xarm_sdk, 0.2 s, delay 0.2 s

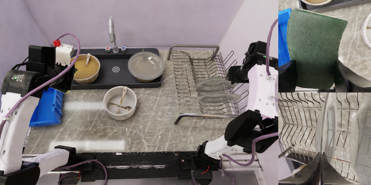R 331 -444 234, 35 -32 -88, -92 9 -39, 4. L 268 291 314, 70 5 -71, -15 -97 -21, 53. Camera -121 9 860, 51 -3 -86, -2 -100 2
right.set_servo_cartesian([330.8, -443.8, 233.9, -156.0, -15.1, -102.0])
right.set_gripper_position(42)
left.set_servo_cartesian([267.9, 291.1, 314.0, -163.3, -41.8, -20.1])
left.set_gripper_position(538)

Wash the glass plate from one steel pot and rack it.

right.set_servo_cartesian([329.3, -441.6, 231.7, -152.7, -14.3, -101.9])
right.set_gripper_position(0)
left.set_servo_cartesian([268.0, 290.9, 314.2, -163.4, -41.9, -20.1])
left.set_gripper_position(308)
